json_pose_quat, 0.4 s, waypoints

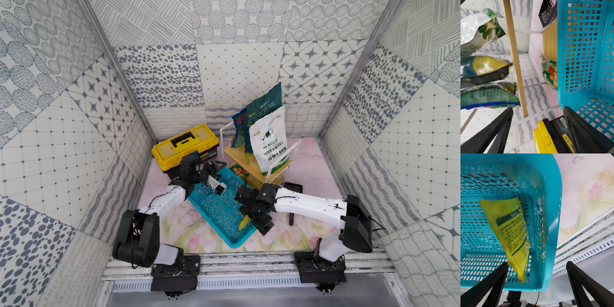R 136 -29 124, -3 10 -99, -75 -66 -5, 87. L 361 104 193, 49 -79 -38, -19 32 -93, 79. Camera -107 66 894, 63 -1 -78, -3 -100 -1
{"right": {"position": [0.136, -0.029, 0.124], "rotation": [0.041, -0.910, 0.412, 0.035], "gripper": 0.087}, "left": {"position": [0.361, 0.104, 0.193], "rotation": [0.156, -0.223, 0.799, -0.537], "gripper": 0.079}}

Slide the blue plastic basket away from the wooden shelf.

{"right": {"position": [0.139, -0.018, 0.093], "rotation": [0.052, -0.910, 0.411, 0.033], "gripper": 0.088}, "left": {"rotation": [0.155, -0.222, 0.799, -0.537]}}
